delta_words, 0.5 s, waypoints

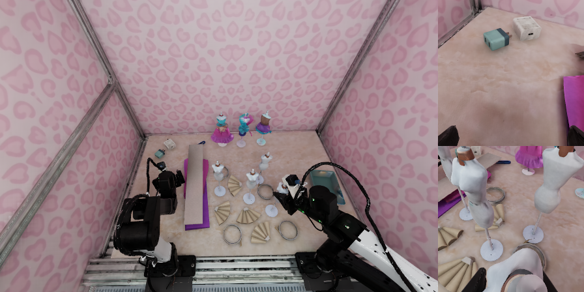R 230 693 336, -54 45 71, 80 0 60, 40. L -277 804 485, -28 46 84, 93 -8 35, 93. Camera 878, -2 77 64, 100 2 0

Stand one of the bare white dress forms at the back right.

R tipaway 0 close 11 L right 0
